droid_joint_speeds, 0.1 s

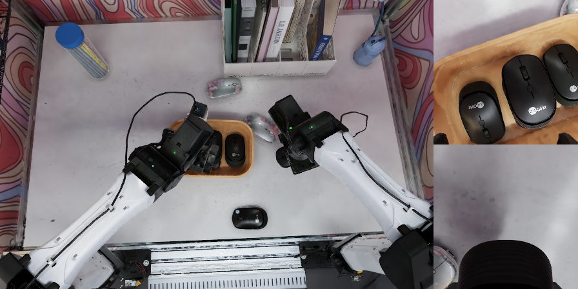R joints 28 96 70 -65 9 100, 268 -199 86, 5 -16 -99, -96 -28 0, 59. L joints -43 90 70 -44 -8 -18, 293 68 135, 41 -18 -89, -39 -92 1, 83. Camera 131 17 834, 22 -1 -97, -4 -100 0

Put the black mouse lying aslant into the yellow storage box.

[0.26, 0.07, 0.24, -0.16, 0.01, -0.31, 0.81, 0.37, -0.18, -0.09, -0.16, 0.42, 0.94, 0.08]
